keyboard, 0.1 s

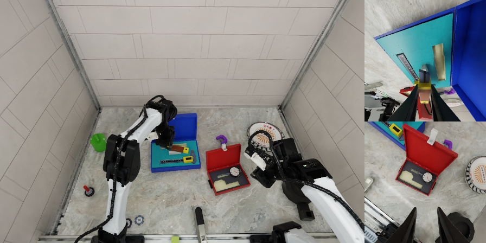R 297 711 348, -24 88 40, 74 -10 67, 38. L -55 779 514, 20 98 -4, 19 0 98, 22. Camera 886, 1 76 65, 100 -1 0

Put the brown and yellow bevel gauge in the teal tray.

L> a1 f2 w4 q2 x11
